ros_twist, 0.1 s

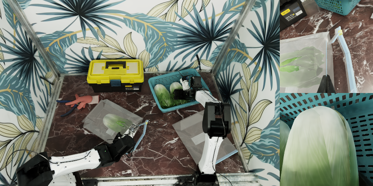R 523 -282 42, 50 32 -80, 16 -95 -28, 90. L 229 39 117, 72 -33 -61, -55 -81 -20, 1. Camera -97 2 996, 56 -2 -83, -3 -100 1

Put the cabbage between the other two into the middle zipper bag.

right_twist: {linear: {x: -0.003, y: 0.000, z: 0.003}, angular: {x: 0.00, y: 0.00, z: 0.00}}
right_gripper: {position: 0.079}
left_twist: {linear: {x: 0.000, y: 0.000, z: 0.000}, angular: {x: 0.00, y: 0.00, z: 0.00}}
left_gripper: {position: 0.000}
